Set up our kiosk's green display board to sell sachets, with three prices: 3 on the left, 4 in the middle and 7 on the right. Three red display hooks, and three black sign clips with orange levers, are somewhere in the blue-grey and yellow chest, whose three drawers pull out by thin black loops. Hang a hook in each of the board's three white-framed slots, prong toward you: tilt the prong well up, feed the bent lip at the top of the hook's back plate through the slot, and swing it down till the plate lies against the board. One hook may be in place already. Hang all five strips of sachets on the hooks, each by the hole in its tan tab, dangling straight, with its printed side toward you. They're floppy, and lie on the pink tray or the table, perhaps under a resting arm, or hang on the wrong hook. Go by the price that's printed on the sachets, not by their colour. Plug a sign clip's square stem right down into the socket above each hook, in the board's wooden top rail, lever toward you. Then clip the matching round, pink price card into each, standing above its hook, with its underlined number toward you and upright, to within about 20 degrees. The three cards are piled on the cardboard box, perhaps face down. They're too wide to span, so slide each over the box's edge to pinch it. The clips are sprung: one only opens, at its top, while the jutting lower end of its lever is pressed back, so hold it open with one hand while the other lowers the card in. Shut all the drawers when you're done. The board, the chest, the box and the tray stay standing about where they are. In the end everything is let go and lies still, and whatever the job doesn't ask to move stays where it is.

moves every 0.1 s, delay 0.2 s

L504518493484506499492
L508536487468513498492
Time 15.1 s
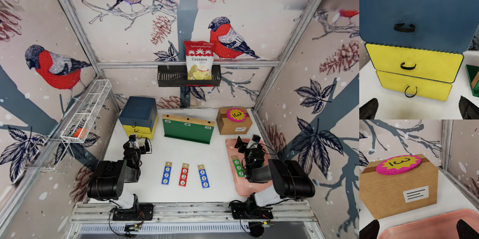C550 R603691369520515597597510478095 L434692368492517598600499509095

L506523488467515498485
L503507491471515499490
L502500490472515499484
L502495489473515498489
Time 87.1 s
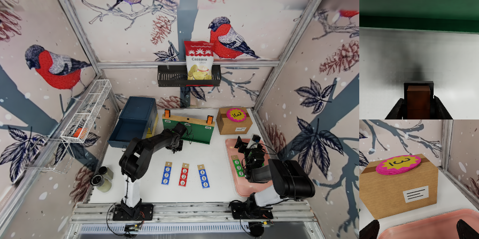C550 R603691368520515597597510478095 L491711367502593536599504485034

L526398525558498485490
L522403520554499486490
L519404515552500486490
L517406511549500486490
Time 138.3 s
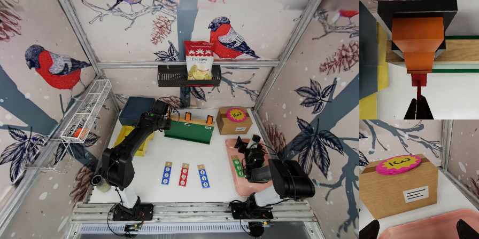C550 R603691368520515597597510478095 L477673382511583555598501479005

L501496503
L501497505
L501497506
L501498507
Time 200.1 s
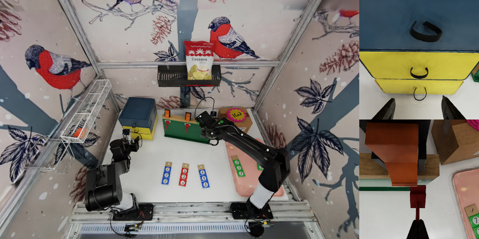C550 R543675366514583554598497478004 L426692372509534594600500490054

R493502506
R494503504
R497502503
R499501501
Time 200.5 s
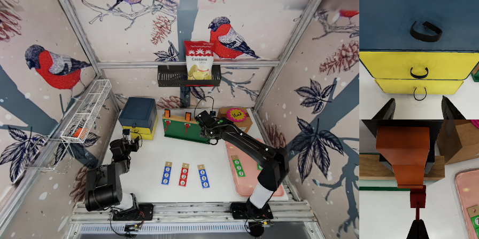C550 R541675367513584553598498479004 L426692372509534594600500490054

hold
hold
hold
hold
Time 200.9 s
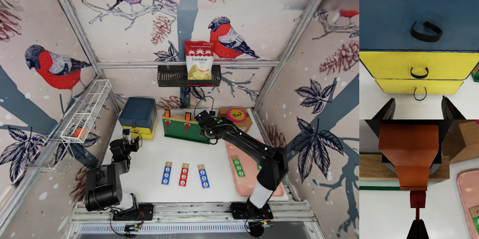C550 R541676367512584553598499480004 L426692372509534594600500490054

R500500501
R499500502
R499499503
R499500504
R500499503
R501499503
R501497502
R501496501
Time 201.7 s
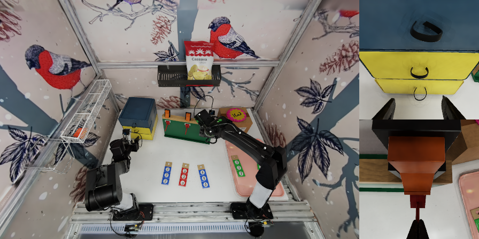C550 R540675369511584554598500480004 L426692372509534594600500490054

R501496500
R501495501
R502496502
R501497504
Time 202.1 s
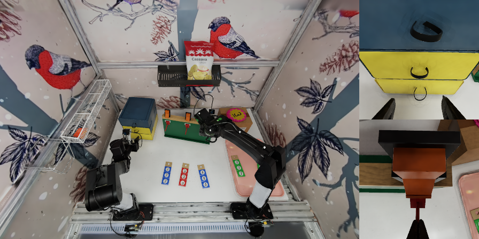C550 R540675369512584553598499480004 L426692372509534594600500490054

R501497505
R501498506
R500499505
R500500503
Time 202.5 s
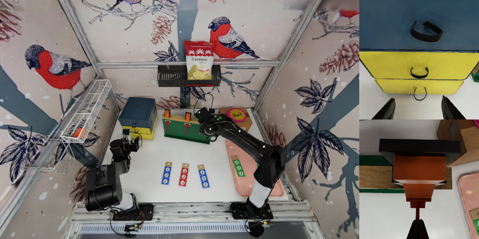C550 R540674370512584553598499480004 L426692372509534594600500490054

hold
hold
hold
R499501501503500499496
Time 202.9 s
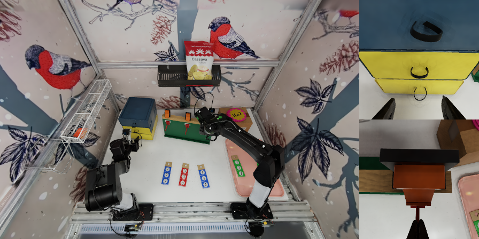C550 R540674371512584553598499480004 L426692372509534594600500490054

R498502501506500498496
R499504501509500497496
R499506499511500497496
R499507498511500498496
R499508497511500498496
R498506493510500498496
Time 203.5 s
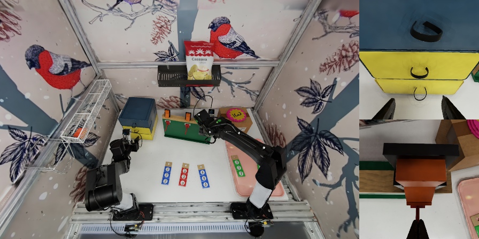C550 R540675372514579559598498479004 L426692372509534594600500490054

R498506492510499498496
R498508491512499498496
R498509491515499497496
R498510491517499497496
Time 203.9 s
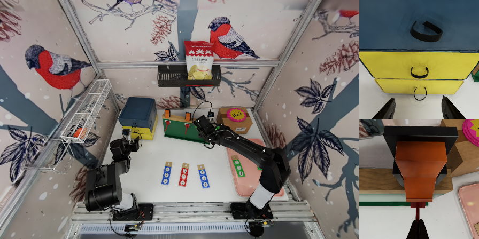C550 R540677372517571568598499478004 L426692372509534594600500490054

R498511491519499496496
R499511492520499495496
R499511492521498494496
R499511494522498494496
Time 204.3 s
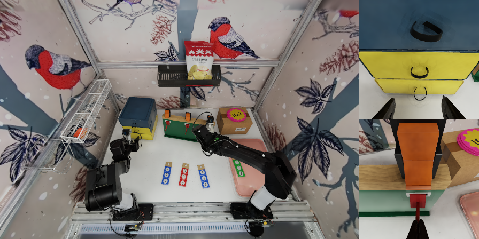C550 R540679371519552583597501477004 L426692372509534594600500490054

R499511495523498494496
R499509497523499494496
R499509498522499493496
R499506499515499494496
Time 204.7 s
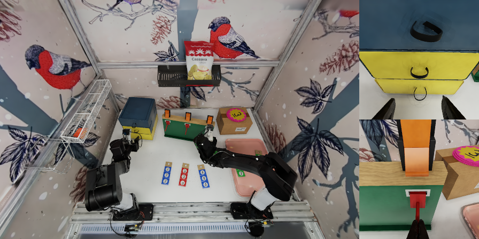C550 R540681371521532592597502478004 L426692372509534594600500490054

R499503498508499496496
R499501497503498497496
R500501496
R499501496
